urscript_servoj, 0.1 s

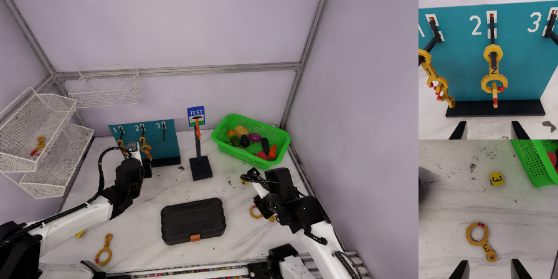R joints 10 39 47 -61 5 -22, 195 -274 184, 59 3 -81, 43 -86 28, 38. L joints -31 78 42 16 -34 -8, 391 179 203, 95 8 -29, 6 -100 -6, 37. Camera -126 -65 822, 69 -5 -72, -8 -100 -1
servoj([0.1790, 0.6869, 0.8166, -1.0563, 0.0855, -0.3772]) # right
rq_move(149) # right
servoj([-0.5411, 1.3562, 0.7271, 0.2787, -0.5977, -0.1427]) # left
rq_move(153) # left

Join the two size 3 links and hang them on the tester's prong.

servoj([0.0839, 0.7653, 0.7815, -1.0858, 0.0177, -0.5945]) # right
servoj([-0.5686, 1.2371, 0.7037, -0.0046, -0.6271, -0.1912]) # left
rq_move(150) # left
